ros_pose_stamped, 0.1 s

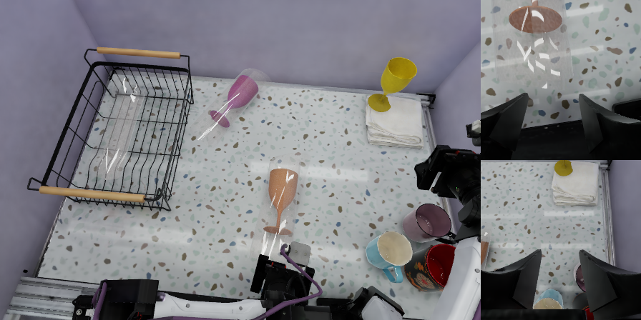R 290 -427 262, 85 -6 -52, -8 -100 -1, 56. L 86 -107 69, 70 -16 -69, -24 -97 -2, 72. Camera 5 -14 867, 44 1 -90, 1 -100 0
right_pose: {position: {x: 0.2898, y: -0.4271, z: 0.2617}, orientation: {x: 0.870, y: -0.037, z: 0.491, w: 0.016}}
right_gripper: {position: 0.0563}
left_pose: {position: {x: 0.0859, y: -0.1066, z: 0.0685}, orientation: {x: 0.913, y: -0.114, z: 0.390, w: 0.040}}
left_gripper: {position: 0.0716}

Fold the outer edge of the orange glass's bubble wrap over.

right_pose: {position: {x: 0.2898, y: -0.4270, z: 0.2616}, orientation: {x: 0.870, y: -0.037, z: 0.491, w: 0.016}}
right_gripper: {position: 0.0564}
left_pose: {position: {x: 0.0874, y: -0.1072, z: 0.0646}, orientation: {x: 0.915, y: -0.114, z: 0.386, w: 0.036}}
left_gripper: {position: 0.0722}
